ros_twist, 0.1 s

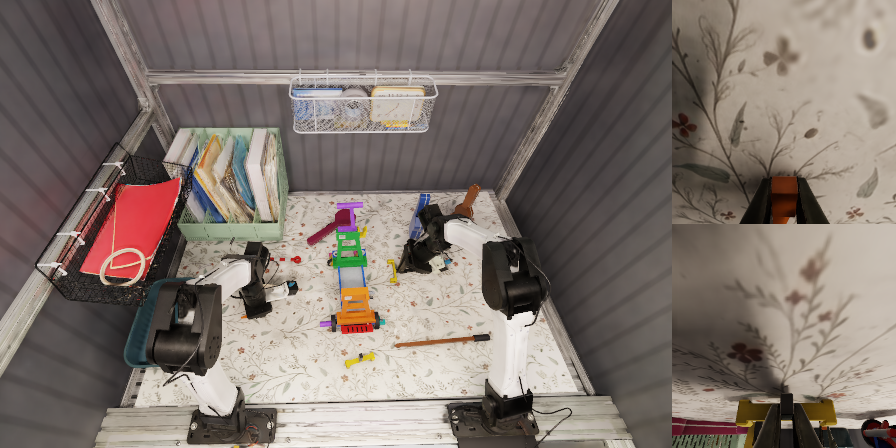R 408 -153 22, 0 47 -88, -100 1 0, 7. L 281 274 15, -1 1 -100, -94 -33 0, 15. Camera -107 67 894, 63 -1 -78, -2 -100 0

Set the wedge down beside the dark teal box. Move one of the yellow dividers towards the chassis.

right_twist: {linear: {x: -0.003, y: 0.002, z: 0.001}, angular: {x: 0.00, y: 0.00, z: 0.00}}
right_gripper: {position: 0.000}
left_twist: {linear: {x: 0.000, y: 0.000, z: 0.000}, angular: {x: 0.00, y: 0.00, z: 0.00}}
left_gripper: {position: 0.000}
